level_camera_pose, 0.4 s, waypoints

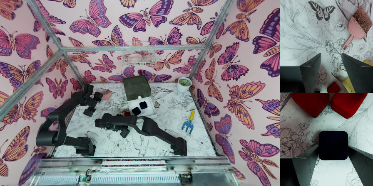R -150 781 291, 25 93 26, 77 -3 -64, 54. L -352 692 435, 1 95 32, 37 -30 88, 45. Camera 799, -1 77 63, 100 1 0
R463695323525593526577497436054 L412673359501595532537470588045

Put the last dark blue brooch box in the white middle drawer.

R468659321505596528595504469013
